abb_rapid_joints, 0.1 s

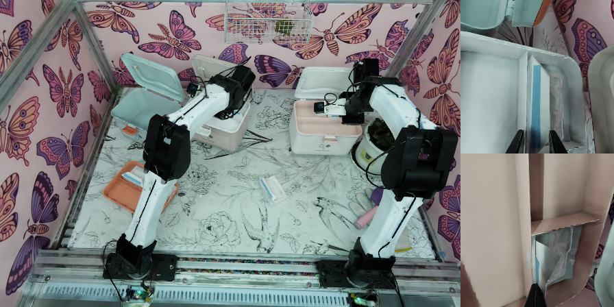R joints -1 112 97 -49 1 -90, 476 -316 148, 44 -2 -90, 90 -1 44, 1. L joints -31 135 126 -59 -42 -100, 518 132 146, 58 43 -69, 82 -33 48, 20. Camera -161 37 842, 56 3 -83, 4 -100 -1
T_ROB_R: MoveAbsJ [-1.2,111.8,97.3,-49.3,1.4,-90.4], vmax, fine, tool0;
T_ROB_R: g_MoveTo 0.7;
T_ROB_L: MoveAbsJ [-30.8,134.8,125.5,-58.6,-41.7,-100.0], vmax, fine, tool0;
T_ROB_L: g_MoveTo 20.3;

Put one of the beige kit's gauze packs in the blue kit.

T_ROB_R: g_MoveTo 0.0;
T_ROB_L: MoveAbsJ [-30.8,134.8,125.5,-58.6,-41.7,-99.8], vmax, fine, tool0;
T_ROB_L: g_MoveTo 19.6;
